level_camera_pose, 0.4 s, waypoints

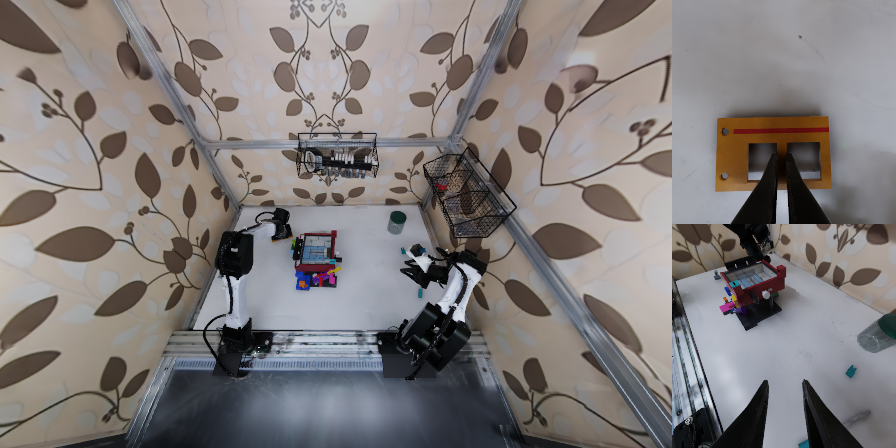R 245 683 353, -65 56 51, 62 1 79, 34. L -306 871 652, -15 87 47, 95 0 30, 9. Camera 896, -2 77 64, 100 2 0
R561671338435556551562501579034 L423718413485587547595500530009

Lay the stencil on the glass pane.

L438674398490587549598500520000
